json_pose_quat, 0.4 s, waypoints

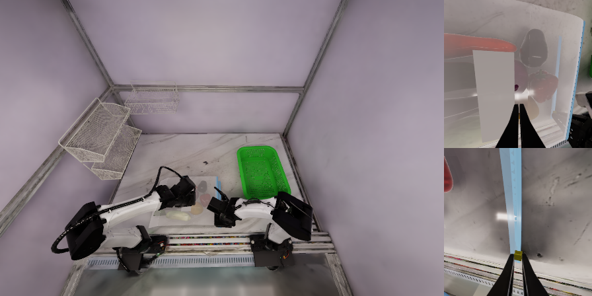R 90 -63 16, -2 20 -98, 0 -98 -20, 12. L 192 90 81, 29 -27 -92, 0 -96 29, 0. Camera -122 -47 911, 63 -3 -78, -2 -100 2
{"right": {"position": [0.090, -0.063, 0.016], "rotation": [0.102, -0.995, 0.001, 0.009], "gripper": 0.012}, "left": {"position": [0.192, 0.090, 0.081], "rotation": [0.143, 0.979, 0.019, 0.146], "gripper": 0.000}}

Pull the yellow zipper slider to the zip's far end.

{"right": {"position": [0.149, -0.061, 0.018], "rotation": [0.099, -0.995, -0.002, 0.004], "gripper": 0.005}, "left": {"position": [0.188, 0.094, 0.077], "rotation": [0.131, 0.982, 0.018, 0.134]}}
